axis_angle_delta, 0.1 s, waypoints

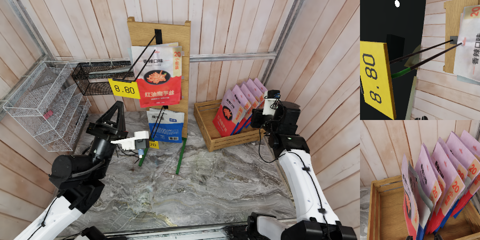R 386 -361 331, 93 -2 -37, -7 -99 -12, 19. L 259 133 529, 72 -39 57, 56 -14 -81, 2. Camera -94 -9 858, 66 -4 -75, -8 -100 -1

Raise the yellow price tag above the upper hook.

right position: -0.1 3.5 -2.0; rotation: 0.10 -0.93 0.35 23.9
left position: 0.0 0.0 -0.1; rotation: 0.38 -0.84 -0.39 0.1; gripper: 0.0
